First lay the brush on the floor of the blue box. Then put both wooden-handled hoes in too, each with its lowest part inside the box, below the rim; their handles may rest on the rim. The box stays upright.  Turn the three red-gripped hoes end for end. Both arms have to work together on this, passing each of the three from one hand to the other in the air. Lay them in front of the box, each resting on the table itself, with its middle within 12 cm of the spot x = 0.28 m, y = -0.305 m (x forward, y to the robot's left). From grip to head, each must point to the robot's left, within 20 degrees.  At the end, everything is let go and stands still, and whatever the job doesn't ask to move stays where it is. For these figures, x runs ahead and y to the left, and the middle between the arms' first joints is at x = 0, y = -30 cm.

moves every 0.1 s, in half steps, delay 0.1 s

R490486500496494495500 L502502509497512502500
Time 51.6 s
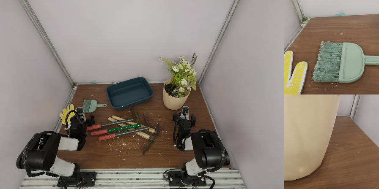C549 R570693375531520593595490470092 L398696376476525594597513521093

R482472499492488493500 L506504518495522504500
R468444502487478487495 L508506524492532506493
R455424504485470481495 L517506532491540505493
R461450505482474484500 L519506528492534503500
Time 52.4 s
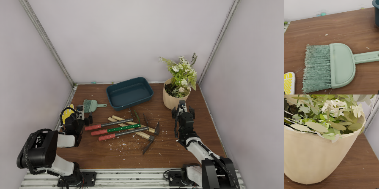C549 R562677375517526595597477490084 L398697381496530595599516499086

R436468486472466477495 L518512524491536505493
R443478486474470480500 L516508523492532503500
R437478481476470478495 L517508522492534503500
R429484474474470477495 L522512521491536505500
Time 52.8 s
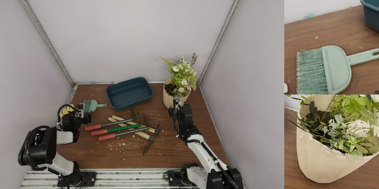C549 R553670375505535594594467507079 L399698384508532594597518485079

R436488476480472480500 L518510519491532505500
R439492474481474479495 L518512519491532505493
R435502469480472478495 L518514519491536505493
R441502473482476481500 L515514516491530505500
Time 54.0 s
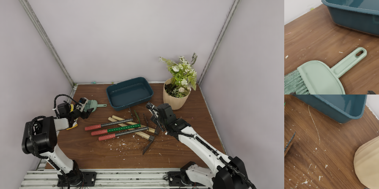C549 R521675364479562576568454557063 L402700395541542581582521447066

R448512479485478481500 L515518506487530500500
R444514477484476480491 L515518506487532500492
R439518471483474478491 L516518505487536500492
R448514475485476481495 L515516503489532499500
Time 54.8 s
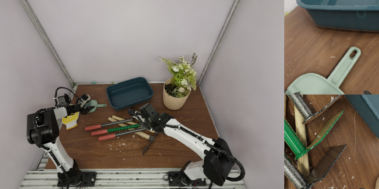C549 R500682356475579556539455580054 L404702402559550563563521425059

R441524467481472479492 L519518495485536497493
R447518471484474482495 L518516494486532495500
R444528467480470480495 L519518492484532495500
R445534465478470479495 L523518487481534495500
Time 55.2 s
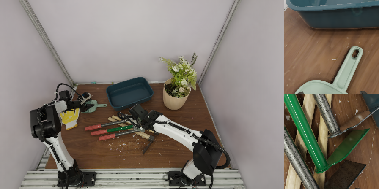C549 R490685353475585547524459588046 L404703405566553553551521416052

R449528471481472482500 L521514491485530494500
R457538470480472480495 L523514487484530492493
R468542472481474482495 L525514480481530492493
R469540476482476484500 L525510486484528492500
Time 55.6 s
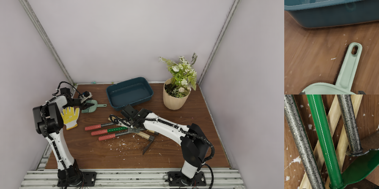C549 R481691350477591536509465593039 L404705408570557543540520410047

R476536476485478484500 L526510482483524491500
R484530480487480487500 L529508475483522491500
R493526485489482489500 L527508479483520491500
R497526487490486490500 L524506482484518490500
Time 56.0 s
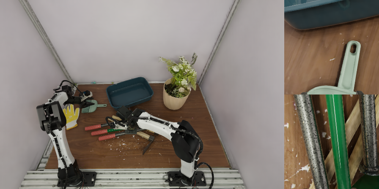C549 R477696348480594528498471596038 L404706409573559535530518406046

R497524490490486490500 L524506482484516490500
R498522491489488493500 L522508480483514491500
R499520493489488493500 L522508480483514491500
R499520493489490493500 L522508480483514491500
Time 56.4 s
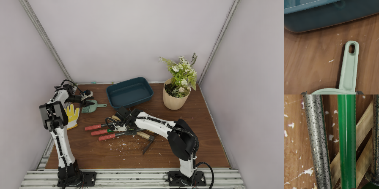C549 R477700347482595524491474596038 L405706410575560529524517404046

R499518493491490492500 L521508478483512491500
R501514492492492493500 L520508477483508491500
R504508492494496495500 L519506475485506491500
R504504492495496497500 L517506476485504491500
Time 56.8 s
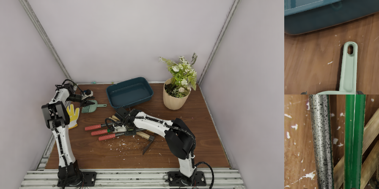C549 R476702347483596522487476596038 L405706411576560525520516403046

R505504494495498497500 L517506479487504493500
R505504494495498497500 L516506482487502493500
R505504494495498497500 L513504485488502491500
R503502495 L511502489492502493500
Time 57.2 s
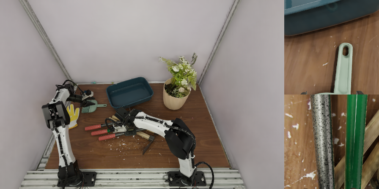C549 R476702347483596521487476596038 L406707409577560523519513403046

R502502496 L507500492495500494500
L505496496
L502496499
hold
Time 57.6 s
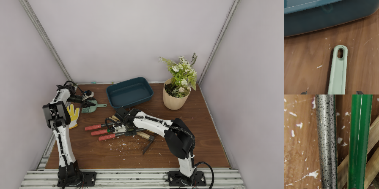C549 R476702346484597520486478597038 L407707408578559520518510402046

hold
hold
hold
R498502497 L508502497
R495506494501498502500 L516506495497500500500
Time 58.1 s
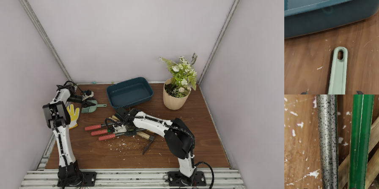C549 R477702346484597519486478597038 L408707408579558520518509402046

R493524498500498500500 L522516498496502501500
R493540501498498497500 L523516507497500500500
R494554502495498494500 L521522511496500501500
R496556501495498494500 L517530509494498499500
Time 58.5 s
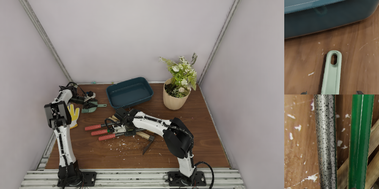C549 R476705347485597519485479597038 L411710407580558518517506402046

R494544499496498495500 L512534509492498499500
R494530499 L509534508492498499500
R496522501 L506526508494498499500
R496522501499500498500 L506518511497498500500
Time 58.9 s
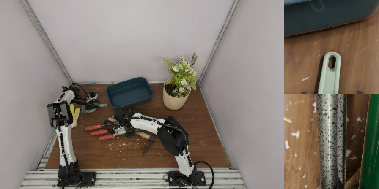C549 R475711347488598517484482597038 L413714407580558515517502401046

R499524498 L507510512
R499526498 L507512512498498501500
R497522500499500498500 L507516512
R497516500 L506516511
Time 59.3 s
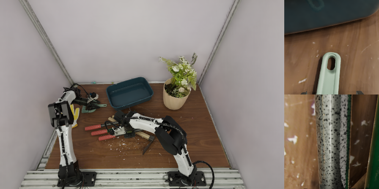C549 R475714347489598516484483597038 L414716407580558514517500401046

R499512498 L501512512
R497508500 L499506511
R497504500 L499504511
R499504498 L499504511
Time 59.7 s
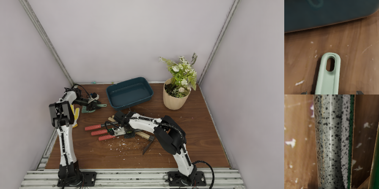C549 R475716347489598515484483597038 L415717407580558513517499402046

R500504497 L499504511
R500504497 L500504510
R503504498 L499502506
R503504498
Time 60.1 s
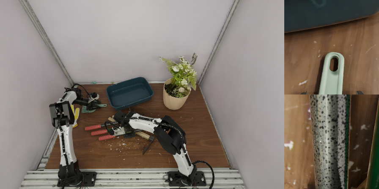C549 R474716348489598516484482597038 L415717408580558514518500402046

R503504498
R503504498
R503504498
R503504498
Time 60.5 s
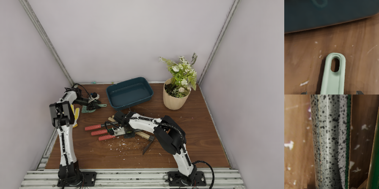C549 R474716347489598516484483597038 L415717408580558515518500402046

hold
hold
hold
hold
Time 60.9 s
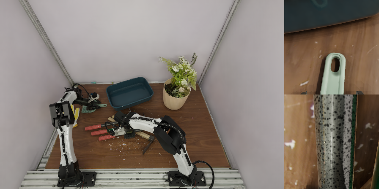C549 R475716347489598515484483597038 L415717408580558515518500402046

R500498500500500500462 L500502500500500500460
R500498500500500500462 L500502500500500500460
R500500497497500500480 L500502500498500501476
R500500497497502500480 L499502498497500500479
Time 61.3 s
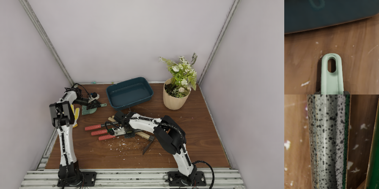C549 R474716348489598517483482597021 L415717408580558515518500402022

R500500497497502500480 L499502498497500500479
R500500497 L500500497497500500479
R500498497
hold
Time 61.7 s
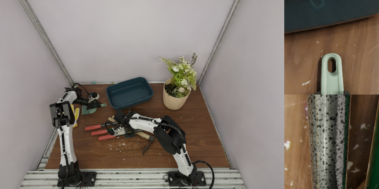C549 R474716348489598517483482597021 L415717409580558515518500402022

hold
hold
hold
hold
hold
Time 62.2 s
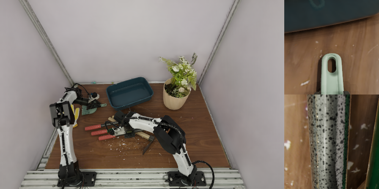C549 R475716348489598516484482597021 L415717408580558514518499402022

hold
hold
hold
hold
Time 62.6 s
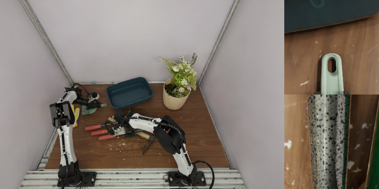C549 R475716348489598515484483597021 L415717408580558514518499402022

hold
R500484500502500503490 L499490498
R500470500505500506490 L495478497503500500490
R500444500507500509490 L492458493
R498416501511500514490 L488440491507500502490
R498380501513504513490 L486414488507498502490
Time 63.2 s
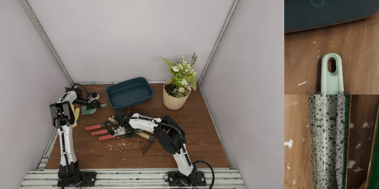C549 R475716347490598515485484598021 L415717407580558513518497402022

R492348509517506515490 L481390489511496501490
R486318518521510514490 L477362490514490502490
R484350522523506513490 L478382494514490502490
R494346518522510508490 L480382490511488501490
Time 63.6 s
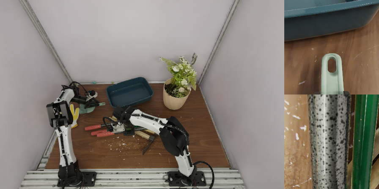C549 R475701346488598514491485598021 L414707406580559514519498402022

R520346512520512502490 L482382486507482499490
R537330514521516501490 L481372482504478499490
R573346519523518500490 L486356488504474499490
R611370515522520496490 L496348498507474499490
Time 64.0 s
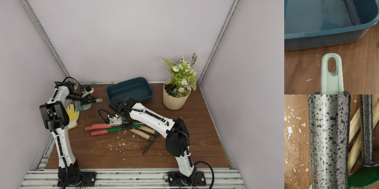C549 R474684346487598516497483599021 L412696404579559519525498403022

R628406514522518496490 L518388514507476499490
R627426520523516497490 L537426527506478501490
R614446520524512499490 L550454542508478501490
R576458522523506500490 L543470535508484501490
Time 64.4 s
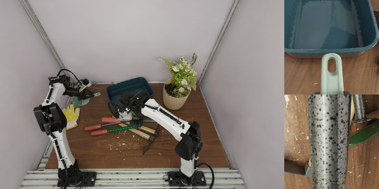C549 R492671345493598518510482598021 L414680405576559529538497407022

R570466524524504502490 L540470542511484501490
R572468527527502502490 L537464550517482502490
R589468527527504502490 L544464557518480504490
R569460530528502503490 L536460546520484502490
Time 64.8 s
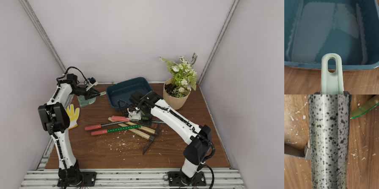C549 R505672345496598518517483597021 L422683409574560530543492410022

R566458532530500502490 L543456548520484502490
R570466531528500501490 L541454552521482501490
R585472528527502499490 L547456557521480501490
R571470529527500499490 L537454550521484501490
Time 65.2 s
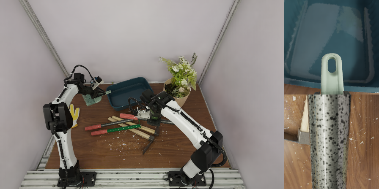C549 R516671345497598520523481595021 L430686414571562534549492413021

R568466528528498501490 L541454552521482501490
R572468530529498498490 L540460555521480501490
R585474528528500496490 L546464563520480500490
R569472527528500496490 L536468553520484500490
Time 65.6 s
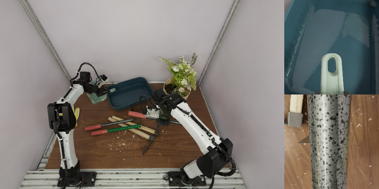C549 R528671346499598522529480593021 L438685419568562539555494417021

R567470527528498496490 L539474556519484498490
R573472529528498496490 L540478565517482499490
R588474528526500495490 L548480571517480499490
R572474527526498495490 L539474563519482498490
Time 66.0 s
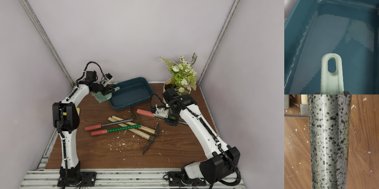C549 R540671346500597523536478591021 L446687423565563543560494420021

R569474527527494492490 L542470561519482498490
R572480527525494493490 L542466566522480498490
R586482529525496493490 L549464576522480498490
R571480529525494490490 L538466564522484498490
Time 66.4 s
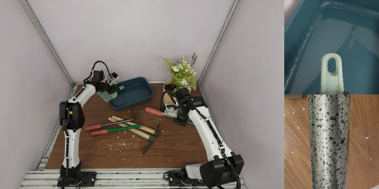C549 R552671346501597524542478588021 L454689429561564547565494424021

R563492529527488489490 L541470562520484497490
R563508529525484490490 L542472564519480498490
R576520529525484490490 L549472573520478497490
R561506533526486487490 L538470559519482495490
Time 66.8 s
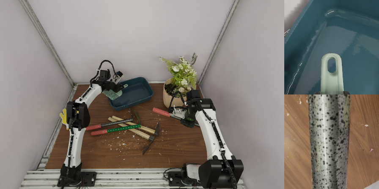C549 R560674346500597524544478587021 L460691434558564550569495428021

R542514538527482486490 L534484547516484495490
R531528539529482488490 L527494547515482496490
R533550535527484489490 L532500557519480495490
R533530535527488486490 L519490554520482497490
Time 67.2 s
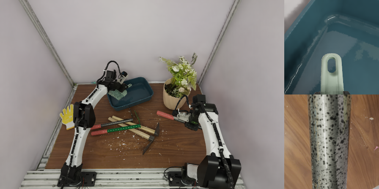C549 R567685345499597523543480588021 L468696439553565554574496433021

R526526543529488485490 L519496544519484495490
R521530550533488484490 L517494545522486496490
R520548545530490484490 L515498549525486493490
R519532541529490485490 L512496544523488494490
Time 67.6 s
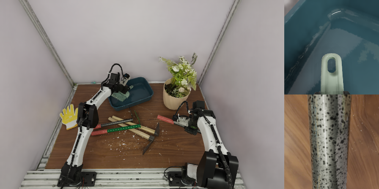C549 R569696344499597523542480588021 L471703441549566556578496437021

R521526547529492485490 L510508538521492494490
R522522554532492485490 L507512532521494494490
R521530550529492485490 L503516530521496494490
R522530544525492486490 L505514529519496495490
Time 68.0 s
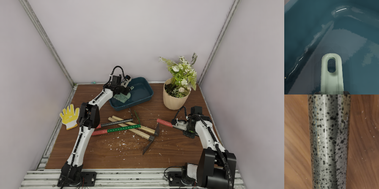C549 R568706344499597525542478588021 L472710442548565559579497439021

R520512545525492486490 L506496531521496494490
R521504547525492486490 L506488531521496494490
R521500547525492486490 L505484529521496494490
R520504542523492487490 L507486528519498495490
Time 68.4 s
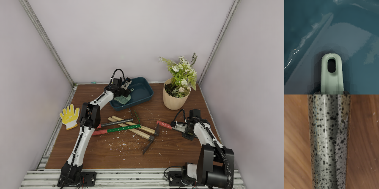C549 R569712345499597526542477588021 L472715443548565559580497439021

R518504536520492487490 L505492526519498495490
R518502536520492487490 L504494525516498495490
R520498538520492487490 L504492522516498495490
R520500538520492487490 L503496520515498496490
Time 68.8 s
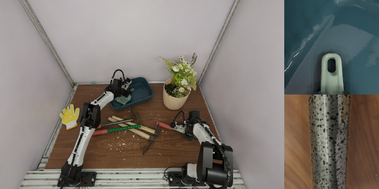C549 R569715345499596526542477588021 L472716444548564560580497439021

R520498535520492487490 L505500519515498496490
R520492535520492487490 L504498518513498497490
R520486535520492487490 L502498516512498499490
R519484534519492488490 L501498514510498497490
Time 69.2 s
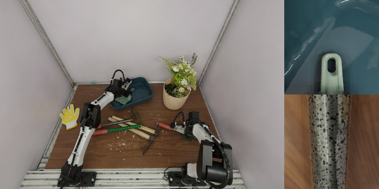C549 R569717346499596527542475588021 L472716444548562561580498439021

R517484532519492488490 L501498514510498497490
R519486531517492486490 L501498514510498497490
R518486529516494488490 L503496513509498498490
R514486525514496489490 L500496510507498499490
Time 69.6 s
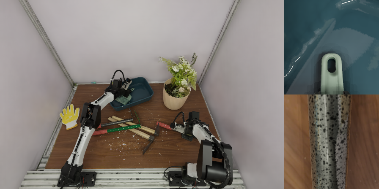C549 R569717347500596530539473588021 L472716445549561563580499439021

R513486520511498491490 L501496507
R507490512508500494490 L501496504
R505490506 L500494503
R502494503 L501494502
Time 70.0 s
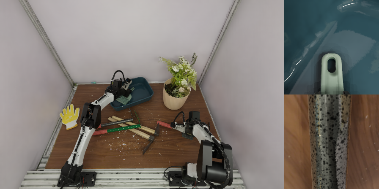C549 R571716349503594534537467587021 L472716446549559564580500440021

L501494502
L500494500
L500494500
L500494500
L500494500
L500494500
L500496500
R499500498498500501521 L500496500502500499515
R499500498498500501521 L500496500502500499515
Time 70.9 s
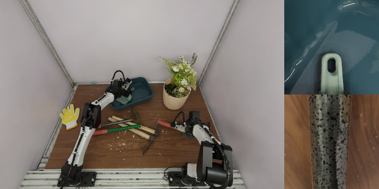C549 R571715350504594535537466587022 L472717446549559564580500440022

R499500498498500501517 L500496500500500500513
R498504494 L500494500
R498504494 L499494498
R496504495 L499494498
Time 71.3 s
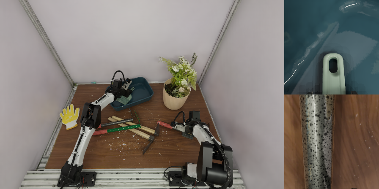C549 R571715350505593536537465586040 L472717446548559565580500440035

R497490492501500502500 L500486500500500500500
R497474492507500499500 L501476502502500499500
R497448492516500498500 L501466502503500498500
R498428494523500497500 L502454503506500498500
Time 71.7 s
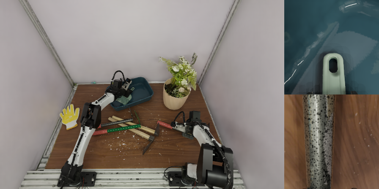C549 R571712350505592538536463585040 L472717446548559565580500440035

R497420490514496499500 L504442505508500497500
R496420485501494502500 L502430506510500497500
R496434485491492502500 L503422508512500496500
R492436481487490503500 L506410511513502495500
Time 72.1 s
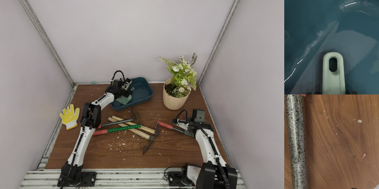C549 R572697351507587549535452581040 L472716446548559565580500440035

R489438470485490504500 L504400512513502495500
R491428469485490504500 L505392513515504496500
R491448472487492505500 L505394513515504496500
R487432470485488504500 L503382513515506496500
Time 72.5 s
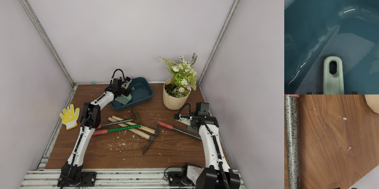C549 R572684351506588547532453583040 L472712446548560564580500440035

R484414467482486506500 L501374512512508496500
R463416473482486506500 L491372502510510497500
R439440474482486506500 L481386489509510498500
R424476468477488506500 L472422477503510500500
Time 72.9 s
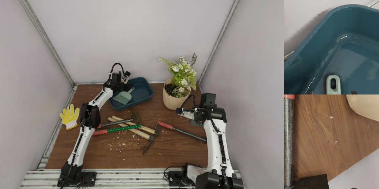C549 R570667350504588548527453584040 L473699448550556565579501439035

R418506473475492504500 L461434472501510502500
R422520482480498503500 L458434475504510502500
R420532489483500501500 L459430474506510501500
R447528493487506500500 L470434481510510500500
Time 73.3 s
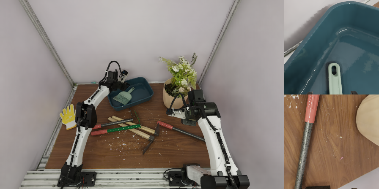C549 R555665347497591541518460590040 L468694443551560562578499437035

R449530497487506500505 L470438478510510500500
R443534499489506499505 L466444473510510500500
R424536501489502499500 L461446470509510498500
R443532502492504499500 L467442480513510497500
